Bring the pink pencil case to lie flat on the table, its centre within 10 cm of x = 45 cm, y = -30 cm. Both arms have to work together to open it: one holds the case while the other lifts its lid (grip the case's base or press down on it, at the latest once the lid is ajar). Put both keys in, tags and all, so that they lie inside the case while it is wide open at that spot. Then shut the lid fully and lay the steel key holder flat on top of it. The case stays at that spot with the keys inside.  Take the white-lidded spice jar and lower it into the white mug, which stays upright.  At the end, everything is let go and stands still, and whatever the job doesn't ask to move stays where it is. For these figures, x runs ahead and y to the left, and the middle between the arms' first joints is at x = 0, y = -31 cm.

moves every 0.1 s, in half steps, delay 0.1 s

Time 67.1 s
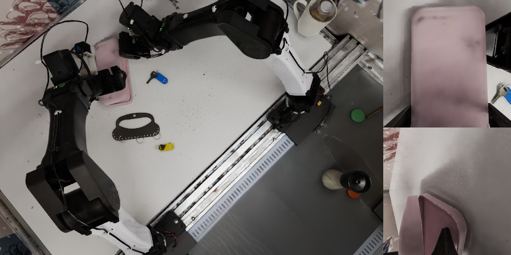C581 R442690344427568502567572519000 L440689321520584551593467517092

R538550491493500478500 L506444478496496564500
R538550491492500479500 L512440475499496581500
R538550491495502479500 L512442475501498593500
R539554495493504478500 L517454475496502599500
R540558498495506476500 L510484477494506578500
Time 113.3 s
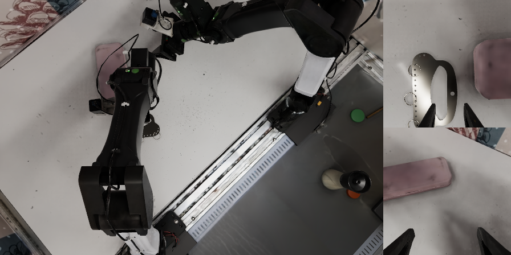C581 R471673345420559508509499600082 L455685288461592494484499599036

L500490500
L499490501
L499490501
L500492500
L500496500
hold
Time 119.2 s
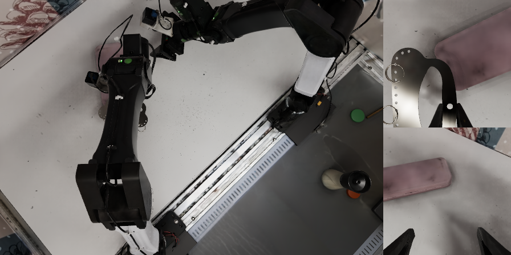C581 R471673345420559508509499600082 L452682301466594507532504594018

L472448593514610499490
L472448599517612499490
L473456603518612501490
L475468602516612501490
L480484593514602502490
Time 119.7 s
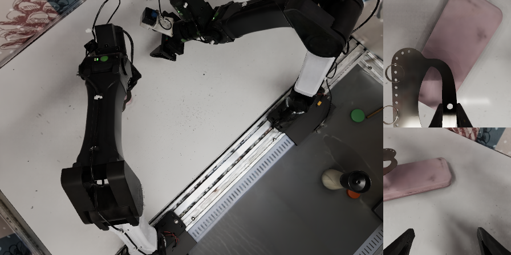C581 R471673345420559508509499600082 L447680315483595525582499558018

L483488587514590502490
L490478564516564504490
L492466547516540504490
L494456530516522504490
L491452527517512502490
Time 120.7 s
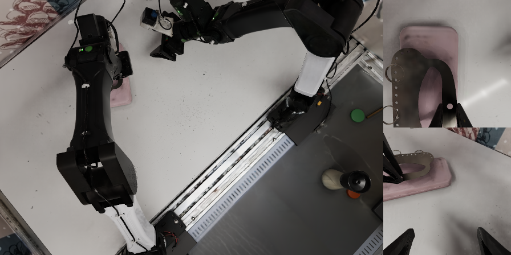C581 R471673345420559508509499600082 L445682325496595532598497522018

L498472511509500502490
L500474508507500501490
L500484503
L501490499
L501494499
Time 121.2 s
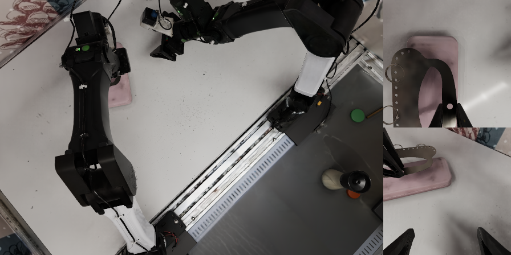C581 R471673345420559508509499600082 L445679327495593536598497521018

hold
L501506499
L503508497
L501506499
L501506499
L501508499
L501506499
L501506499
L501506499
L501506499
L501506499
L503524497
L507542495
L507554495
L506552497
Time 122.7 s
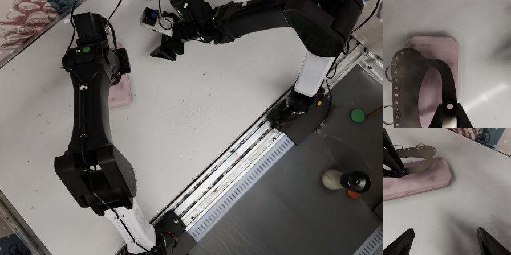C581 R471673345420559508509499600082 L445683326496594534598497521018

L500540506
L500540508
L500532506
L501528501
L501522501
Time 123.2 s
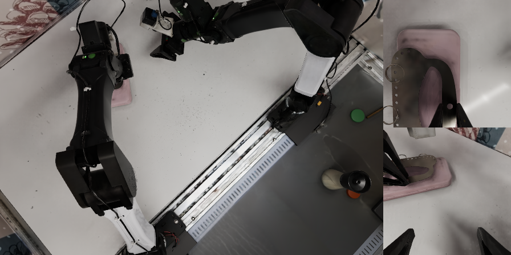C581 R471673345420559508509499600082 L445686326495593536598497521018

L503522500
L503524497497500500517
L503524497496500499517
L503522497496500499514
L504520496
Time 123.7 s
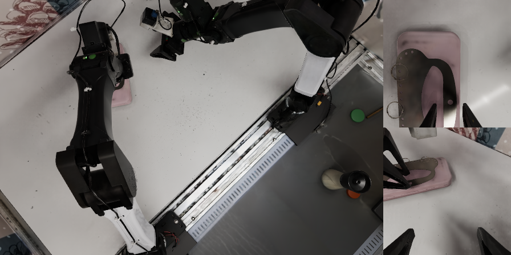C581 R471673345420559508509499600082 L445687327495593537598497521034

L503518497
L501516496
L503510497
L503504497
hold
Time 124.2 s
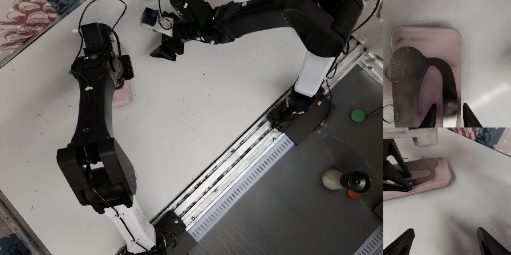C581 R471673345420559508509499600082 L445689326495593536598497521034

hold
L501476499
L500450500
L503426494
L502404489
L511394450
L517382410
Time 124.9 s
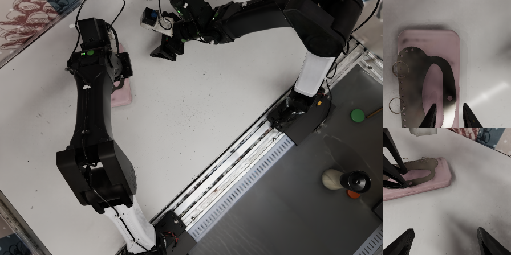C581 R471673345420559508509499600082 L445684325496594533598497521034

L521378400
L519388411509500502500
L511426450507500501500
L506464470
L502482486
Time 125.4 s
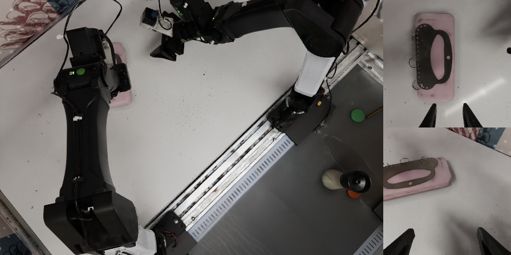C581 R471673345420559508509499600082 L448668311495593536598497521034

L502486489
L501486490
L501484490
L500484494
L500484497
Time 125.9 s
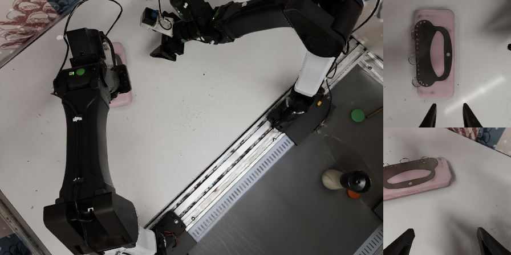C581 R471673345420559508509499600082 L449668310496594534598497521034

L499486499
L499492501
hold
hold
hold
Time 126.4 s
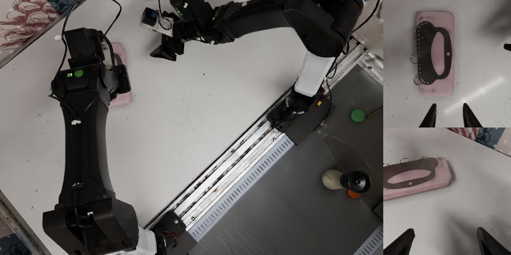C581 R471673345420559508509499600082 L449666310495593535598497521034

hold
hold
hold
hold
hold
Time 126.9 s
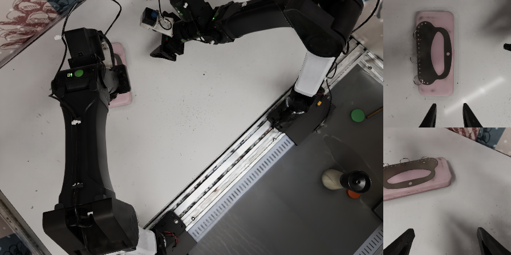C581 R471673345420559508509499600082 L449666310496593536598497521034

hold
hold
hold
hold
hold
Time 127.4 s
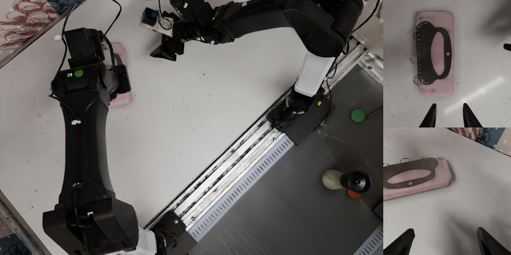C581 R471673345420559508509499600082 L449666310496593536598497521034

done
